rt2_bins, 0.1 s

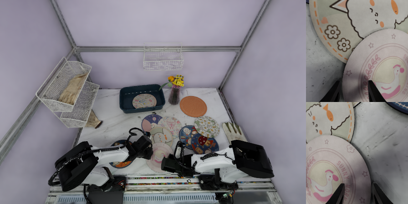R 124 -63 21, 51 14 -85, -25 -92 -30, 42. L 171 78 20, 29 -39 -88, -36 -89 27, 39. Camera -131 58 877, 64 -1 -77, -2 -100 0

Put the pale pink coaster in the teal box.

0 128 128 129 131 128 128 141 129 128 131 117 134 127 150
